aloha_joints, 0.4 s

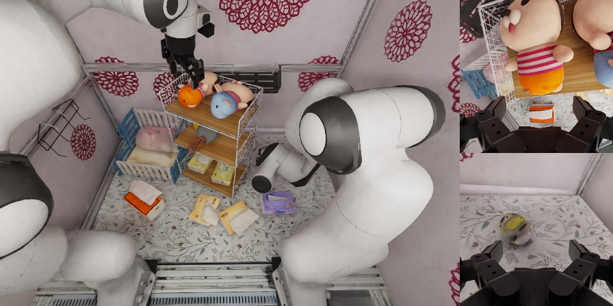R joints 11 5 2 -155 -132 137 104, 472 -276 113, 77 -34 -54, -28 -94 20, 85. L joints -2 -15 -25 -99 4 93 -32, 446 80 543, 19 11 -97, -62 -76 -21, 85. Camera -140 -48 878, 65 -2 -76, -2 -100 1
[-0.040, -0.263, -0.437, -1.733, 0.078, 1.615, -0.559, 1.00, 0.200, 0.095, 0.036, -2.711, -2.296, 2.387, 1.821, 1.00]

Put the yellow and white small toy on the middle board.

[-0.040, -0.263, -0.437, -1.733, 0.078, 1.615, -0.559, 1.00, 0.089, 0.202, 0.015, -2.487, -2.628, 2.694, 2.071, 1.00]
